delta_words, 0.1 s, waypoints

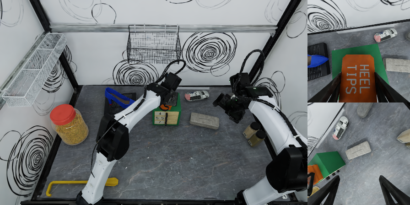R 330 648 497, -4 91 42, 76 30 -58, 88. L 71 682 602, 13 78 62, 98 -1 -18, 68. Camera 861, 1 76 64, 100 -1 0

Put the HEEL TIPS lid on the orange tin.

R right 0 tipaway 0 open 1 L right 1 up 1 open 24
